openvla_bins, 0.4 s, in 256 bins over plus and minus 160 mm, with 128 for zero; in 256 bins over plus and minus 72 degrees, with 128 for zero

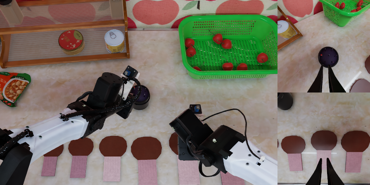R 157 160 776, 1 17 99, 100 -1 -1, 13. L -29 8 850, 44 -22 87, 81 51 -28, 12. Camera 848, 0 -48 -88

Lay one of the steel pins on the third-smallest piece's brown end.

128 128 128 128 128 128 34 131 127 132 128 128 128 32
